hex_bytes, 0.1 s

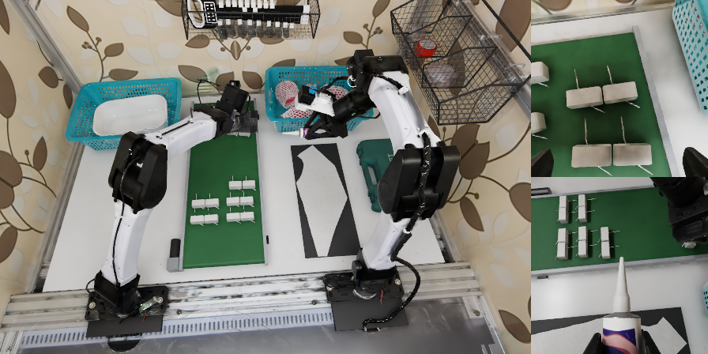R 109 607 507, -68 73 1, 3 1 100, 25. L -91 756 679, 10 73 68, 99 -4 -10, 94. Camera 851, 0 85 52, 100 0 0

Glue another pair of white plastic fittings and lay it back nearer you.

800800800800800800FFF7BA7F484B8107D880D000
